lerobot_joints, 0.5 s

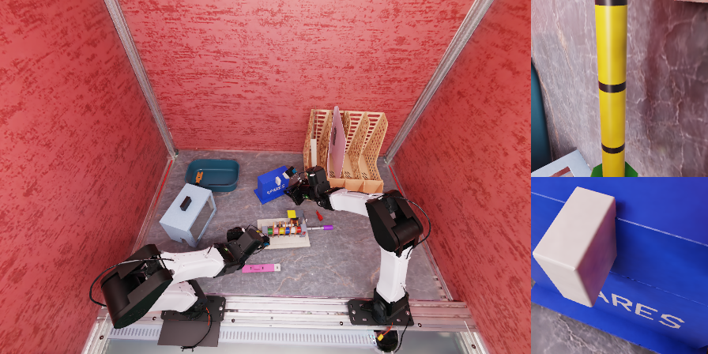R joints 27 116 69 7 -20 -13, 439 -12 82, 49 63 -60, 78 -63 -2, 10. L joints -49 72 21 -5 -40 47, 246 184 57, 77 9 -63, -63 -6 -77, 35. Camera -135 86 872, 63 0 -77, 2 -100 2
{"right_j1.pos": 27.3, "right_j2.pos": 115.5, "right_j3.pos": 69.2, "right_j4.pos": 7.0, "right_j5.pos": -20.0, "right_j6.pos": -13.1, "right_grip.pos": 11, "left_j1.pos": -48.9, "left_j2.pos": 72.2, "left_j3.pos": 20.8, "left_j4.pos": -4.6, "left_j5.pos": -40.0, "left_j6.pos": 47.2, "left_grip.pos": 40}

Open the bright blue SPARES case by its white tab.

{"right_j1.pos": 29.7, "right_j2.pos": 118.4, "right_j3.pos": 72.0, "right_j4.pos": 10.5, "right_j5.pos": -18.9, "right_j6.pos": -11.5, "right_grip.pos": 10, "left_j1.pos": -48.7, "left_j2.pos": 72.2, "left_j3.pos": 20.7, "left_j4.pos": -4.2, "left_j5.pos": -39.6, "left_j6.pos": 48.2, "left_grip.pos": 39}
